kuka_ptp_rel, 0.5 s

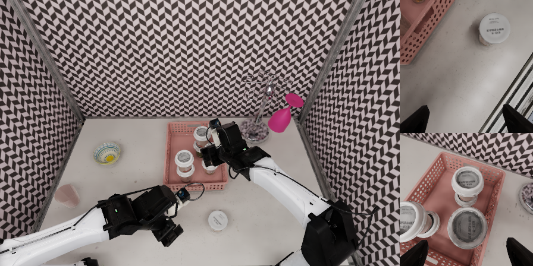R joints 30 89 74 -28 6 2, 393 -94 206, 68 28 -68, 41 -91 4, 93. L joints -61 70 57 -49 -4 -6, 155 54 151, 28 -38 -88, -80 -60 0, 85. Camera -104 -26 884, 64 -1 -76, -1 -100 1

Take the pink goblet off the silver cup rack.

R: PTP_REL {A1 -11.88, A2 -7.38, A3 -13.60, A4 15.44, A5 -7.28, A6 -4.88}
L: PTP_REL {A1 -2.37, A2 5.91, A3 3.63, A4 1.79, A5 -0.55, A6 -1.28}
L: GRIP(85.8)
